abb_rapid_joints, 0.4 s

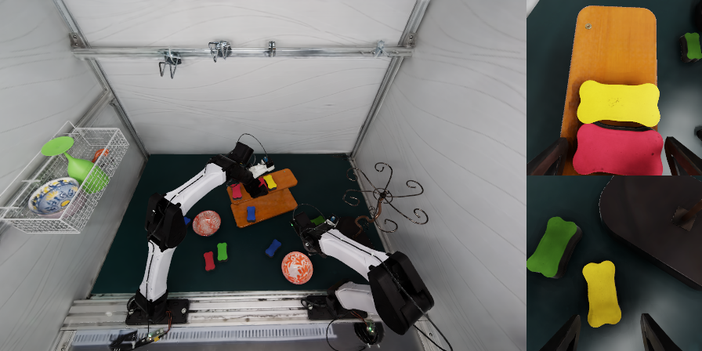R joints 29 72 33 -42 33 70, 220 -288 52, 38 -41 -83, -71 -71 3, 53. L joints -34 125 117 -49 18 25, 423 -50 164, 24 -55 -80, -91 -42 1, 89. Camera -131 -45 879, 64 -2 -76, -2 -100 1
T_ROB_R: MoveAbsJ [29.1,71.8,32.9,-41.6,33.0,70.4], vmax, fine, tool0;
T_ROB_R: g_MoveTo 53.3;
T_ROB_L: MoveAbsJ [-34.4,125.4,116.6,-48.8,18.3,25.3], vmax, fine, tool0;
T_ROB_L: g_MoveTo 88.6;

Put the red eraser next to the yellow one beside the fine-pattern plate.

T_ROB_R: MoveAbsJ [29.9,70.9,34.4,-42.9,33.0,71.3], vmax, fine, tool0;
T_ROB_L: MoveAbsJ [-34.6,125.5,116.6,-47.9,18.8,25.8], vmax, fine, tool0;
T_ROB_L: g_MoveTo 88.8;
